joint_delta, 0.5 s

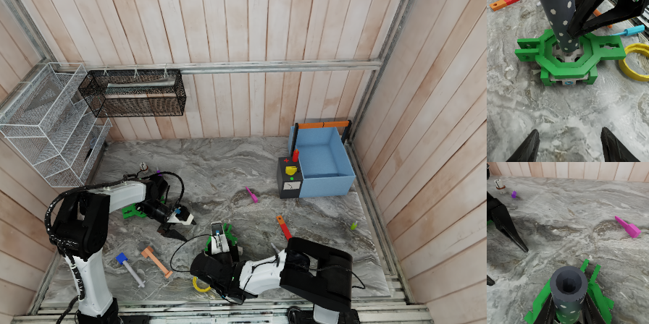R joints 72 99 39 15 52 39, 237 0 80, 88 18 -45, 18 -98 -3, 28. L joints -12 117 71 -55 49 104, 284 109 47, -29 -71 -64, -93 38 0, 61. Camera -115 -96 903, 63 1 -78, -2 -100 -3

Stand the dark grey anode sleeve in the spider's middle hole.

R502509493509504499472 L500500500500500500499
